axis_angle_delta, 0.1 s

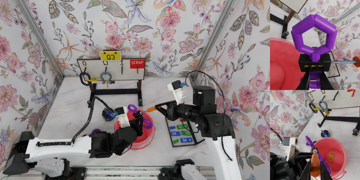R 198 -162 377, 47 77 -44, 53 -64 -55, 17. L 190 -80 275, 81 -50 -31, -14 -68 72, 20. Camera -130 -55 880, 64 0 -77, 0 -100 1

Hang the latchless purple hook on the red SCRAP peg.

right position: -0.4 -0.4 0.8; rotation: -0.82 -0.57 0.02 0.8; gripper: 0.0
left position: 0.1 0.4 -0.3; rotation: 0.95 0.03 0.31 1.0; gripper: 0.0
